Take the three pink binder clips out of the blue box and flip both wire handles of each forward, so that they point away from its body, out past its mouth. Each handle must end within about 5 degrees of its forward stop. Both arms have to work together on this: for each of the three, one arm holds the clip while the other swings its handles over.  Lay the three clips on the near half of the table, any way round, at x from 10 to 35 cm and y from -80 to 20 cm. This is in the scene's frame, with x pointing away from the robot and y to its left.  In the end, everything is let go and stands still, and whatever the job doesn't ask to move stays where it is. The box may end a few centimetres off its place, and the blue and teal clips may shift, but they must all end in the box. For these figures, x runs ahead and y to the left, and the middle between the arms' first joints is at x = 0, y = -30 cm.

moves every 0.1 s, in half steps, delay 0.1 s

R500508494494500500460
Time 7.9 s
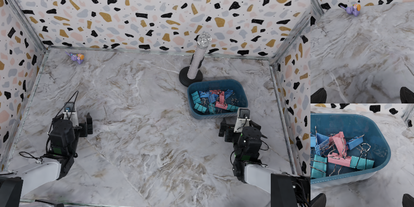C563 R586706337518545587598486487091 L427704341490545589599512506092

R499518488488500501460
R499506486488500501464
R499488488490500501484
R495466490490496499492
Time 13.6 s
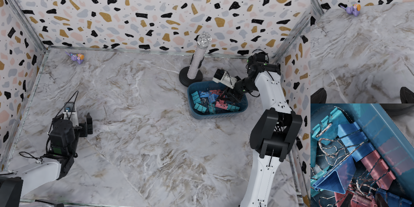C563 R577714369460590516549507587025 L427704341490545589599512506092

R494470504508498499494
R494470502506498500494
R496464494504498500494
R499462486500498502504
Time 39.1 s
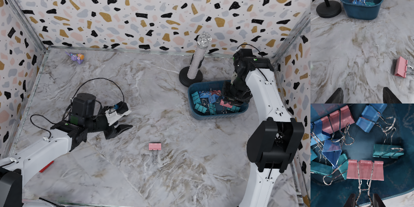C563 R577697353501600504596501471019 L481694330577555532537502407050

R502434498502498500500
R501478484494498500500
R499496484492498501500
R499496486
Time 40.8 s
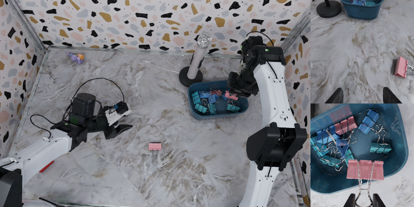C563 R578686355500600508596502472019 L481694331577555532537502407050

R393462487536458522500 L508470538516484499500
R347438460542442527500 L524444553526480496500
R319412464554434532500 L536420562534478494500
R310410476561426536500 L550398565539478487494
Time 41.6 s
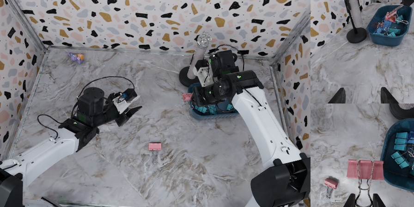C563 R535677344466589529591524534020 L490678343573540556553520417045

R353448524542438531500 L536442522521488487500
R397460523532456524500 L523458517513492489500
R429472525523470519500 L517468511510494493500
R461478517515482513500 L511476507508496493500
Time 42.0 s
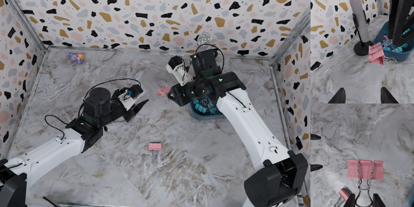C563 R516672346447579530574526562020 L494672346571532562558523422045

R475478514511490511500 L510480503508498495500
R479480509509492511500 L510482503506500496500
R481482509509494509500 L510486501
R481484509509494509500 L508488501
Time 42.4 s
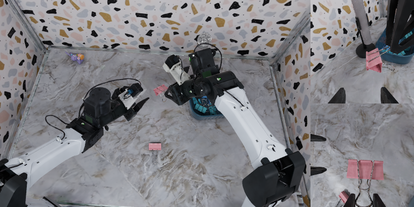C563 R514672347445578530571525565020 L495671346571530564559524423045

R482484507507494508500 L506490500
R484488507507496508500 L502492502
R488492503504498506500 L502496500
R492496503
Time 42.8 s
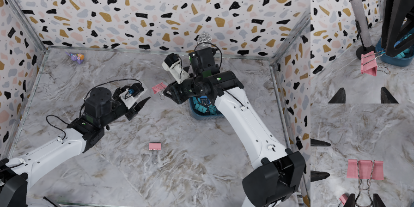C563 R512670348442575532569525568020 L496669347571528564559524423045

hold
R500504496
R502504496
R502506496
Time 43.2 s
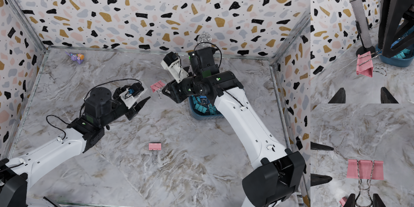C563 R511669348441574532568525568020 L496669347571528564559525423045

R504506496
R504506496
R502502498
R502500498
hold
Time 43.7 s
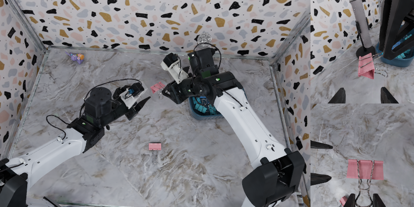C563 R511670348441574531569526568020 L496669347571528564559525423045

hold
L512498501498498498500
L524492500498498496500
L531496510
L527502518
L520510525
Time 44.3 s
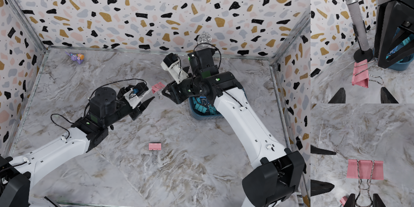C563 R511670348441574531569526568020 L500669347572527563559523423045

L516512523498498498500
R502496500 L511506517
R502496500 L509498515
L507494512
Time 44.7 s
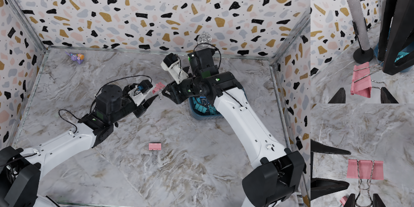C563 R511670348441574531569526568020 L502672350571529564560522423045

L507494510
R502496500 L504496506
L504498504
hold
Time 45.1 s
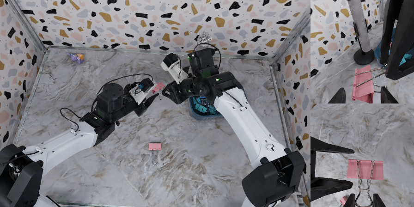C563 R511670348441574531569526568020 L503671351572528564560522423045

L502496502
hold
L500496502
hold
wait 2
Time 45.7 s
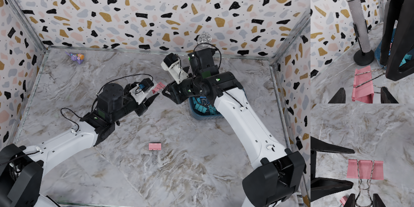C563 R512670348441574531569526568020 L503671351572527564560522423045

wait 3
L500500500500500500494
L498502502500500500494
L498502502500500500488
L498502500500500500488
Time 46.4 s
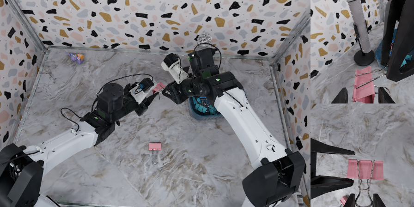C563 R512670348441574531569526568020 L503671351572527564560522423035

L498500500500500500488
L498500500500500500488
L498498500500500500488
L498500500500500500488
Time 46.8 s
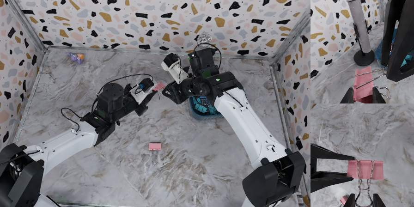C563 R512670348441574531569526568020 L504671351572527564560522423023

L498500500500500500494
L498500500500500500494
R500500498498498500516 L500500500500500500494
R502502496498498498516 L500500500500500500504
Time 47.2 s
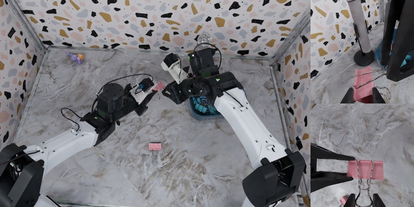C563 R512670348441574531569526568022 L504671351572527564560522423023

R501482512514492499511 L508496493496504494500
R498460528532486500500 L513490487491508489500
R511442513560472496500 L520480471478520471500
R524428492582460493500 L525470458467528458500
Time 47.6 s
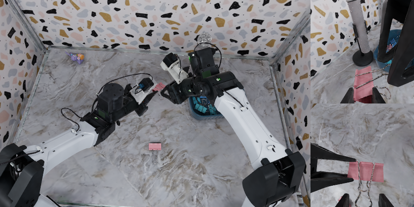C563 R511669348441573533566522571034 L504671350573527562560518422023

R531434454589450486500 L522456434452542443500
R526442436591444480500 L511446421440550436500
R493426428593436486500 L492444402426560437500
R467412426594430492500 L480438383418568439500
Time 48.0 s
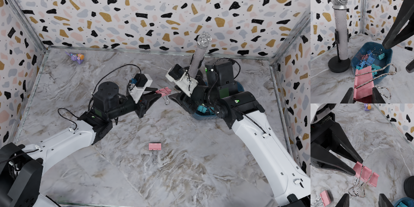C563 R517658339436561547550486586034 L507667344588519544547485413023

R442406414599422505500 L468438378418570449500
R425412393603412517500 L458444379423570461500
R441478394581420519494 L457460397438558474500
R462530406563430518494 L456472413451548485500
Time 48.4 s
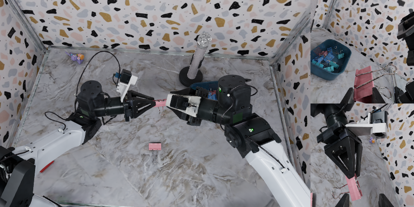C563 R511644322416535542516443580033 L501659330599504510510439421023

R478544441541452513488 L468482436467534492500
R484530465527468510488 L477486453480522495500
R487500487521482509488 L486492467490514499500
R491494493514488505489 L490496477496508498500
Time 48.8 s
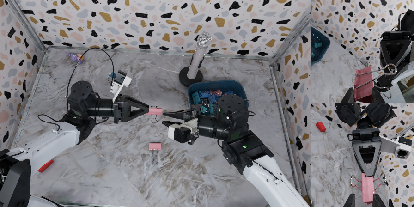C563 R508651314408526530505433574018 L499658324600501497499429429023

R496502496508492503491 L491496483
R498510496502494502494 L491496485
R498512498 L491498487
R498516498 L493496490
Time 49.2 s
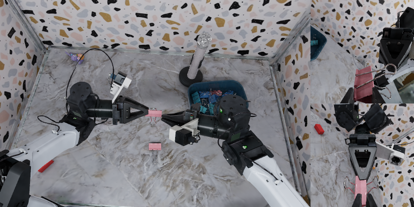C563 R507649314407523529505429571004 L498658323600501495497428431023

R500514500 L496496494
R500510502
R500508504
R500508504
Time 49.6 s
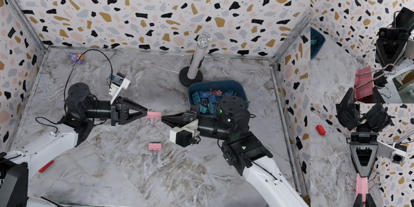C563 R507649313406522527504429571003 L497657322600500494496428430023

R498508502
R500508502
R500506502
R500504502
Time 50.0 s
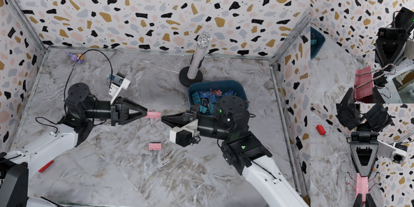C563 R507650313406522527504430571003 L497657322600500494496428430023

hold
hold
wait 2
R484502507
R467504514502502500500
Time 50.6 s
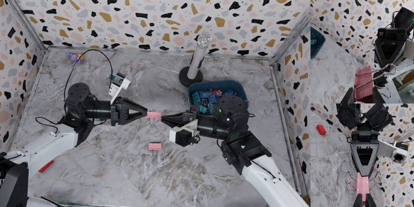C563 R507650314406523527503430571003 L497657322600500494496428430023

R453506515
R445502512502500500500
R459492511
R473484514
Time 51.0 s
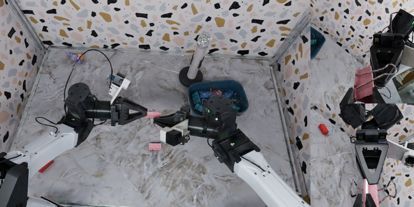C563 R501655314406525525501431573003 L497657322600500494496428430023

R485480513504502504511
R489478511504502504511
R491478509504502504535
R493476509504502504529
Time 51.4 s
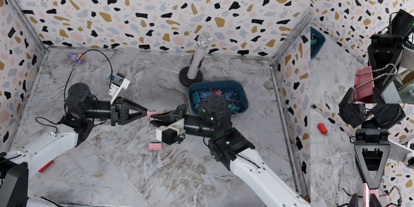C563 R499656316406525525501431572019 L497657322600500495496428430023

R491474509507498508527
R489472511509496509513
R489480521511490513507
R490488527511486517500
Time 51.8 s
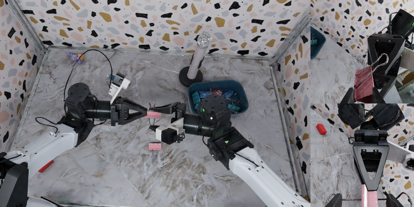C563 R499656316406523524501429571052 L497657322600500495497428430023

R494502534507484520500
R501512540505484522500
R502518536503482522500
R502522534501482520500
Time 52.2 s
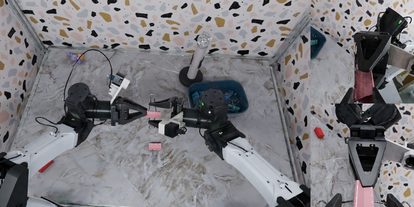C563 R498659323402513516502428569053 L497657322600500496497428430023

R502524530499484518495
R500526526497486516495
R499520522497490512494
R501516516497492510500
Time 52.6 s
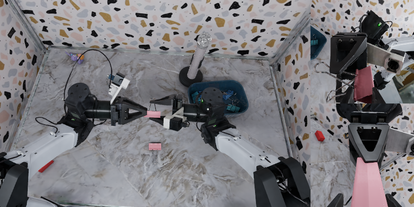C563 R499665327401507509502429571048 L497657322600500496497428430023

R501504510498496506500
R501496508
R498494506498500502492
R498496506498500502492
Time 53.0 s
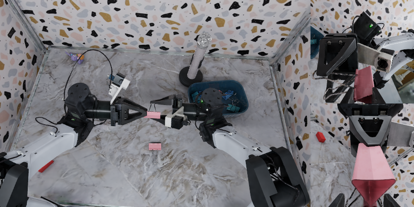C563 R499667329400505507502430571044 L497657322600500494496428430023

R498496506498500502484
R498496506498500502484
R498496506498500502484
R498496504498500500484
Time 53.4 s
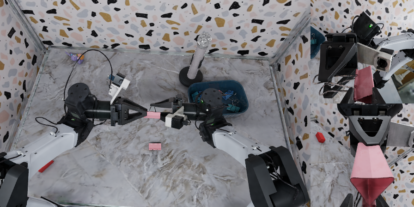C563 R499667329400504507502430571024 L497657322600500494496428430023

R498496504498500500486
R498494504500500500491
R498496504
hold
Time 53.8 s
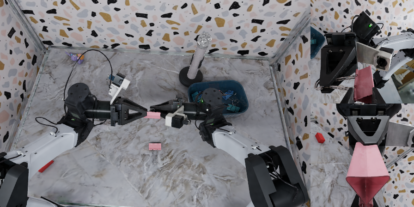C563 R499667329400504507502430572006 L497657322600500494496429430023

hold
hold
hold
hold
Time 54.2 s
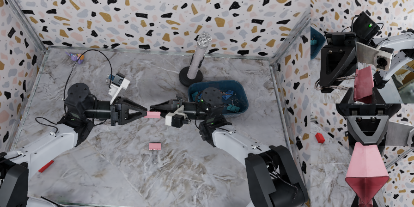C563 R499667329400504507502430572006 L497657322600500495496429430023

R500500500500500500518
R500500500500500500518
R504500494500498500511
R505502490500494500500
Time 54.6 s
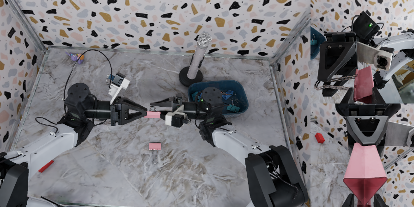C563 R499667330400504507502430572023 L497657322600500495496429430023

R527506490494496498500 L500502502
R550510495488500499500 L500502502502500502500
R573518511470516494500 L500512504514496503500
R581524517453528491500 L499518508528494504500
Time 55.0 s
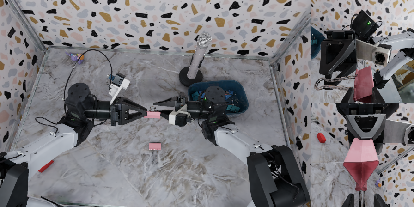C563 R505668331400505508503434575023 L497658322600501495497429430024

R574520521435540490500 L492554501545490509500
R566514528423550489500 L486588493555486514500
R562518532411558486500 L474632472560486524500
R567524536405564484500 L467652460564486530500
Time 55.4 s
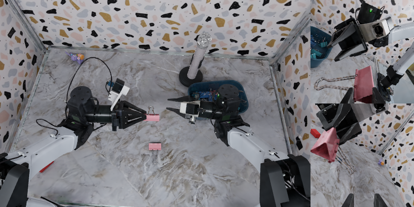C563 R514670336404513523515455588023 L496666321600506500503443418024

R577524539405568482500 L461652448570492533500
R589526538407570482500 L456648443572496535500
R600538533407572482516 L456632439568502534500
R608546529408572480516 L456622435564504532500
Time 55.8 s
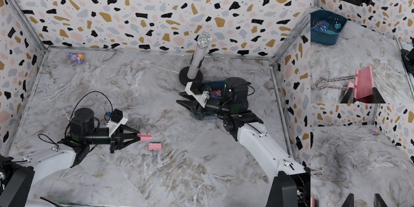C563 R525672343416535542542492590026 L490691312597522507514468406024

R616558524408572478510 L462602444550506525500
R620572524408572478500 L471588454537506518500
R626598522404574476500 L482572473523506511500
R631612513402574474500 L489568481509504507500
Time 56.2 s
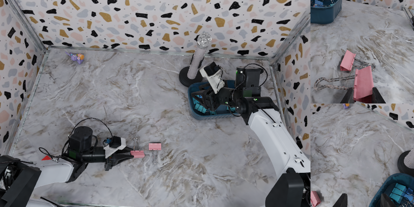C563 R542676352437560549571519568039 L484708302594534510515489402024

R631612513408570472500 L493544488504502504500
R629604513416566471500 L496522494
R614596523434556474500 L498508496
R598592528447548479500 L498508494
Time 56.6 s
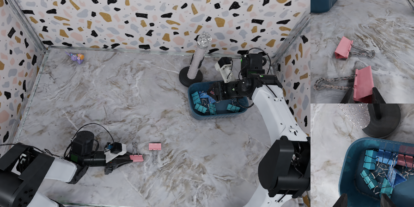C563 R563692361464587534593529524039 L483714301593536510514492401024

R565578514463532484500 L497512490498502500516
R538566499473520490500 L495514486494502502516
R517540485482510495500 L490520473488506505511
R507520487490506497500 L485528461480508507500
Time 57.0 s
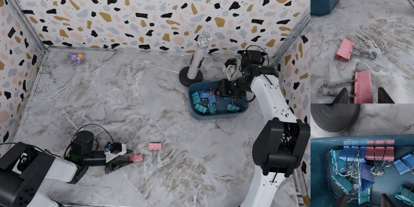C563 R571703364473593525596526508039 L483714301593536511514493401038

R504510494494502498500 L471520452472506508500
R504506496 L457508449466504508500
R504506496 L452464475474494506500
R502508494 L454432499482486507500
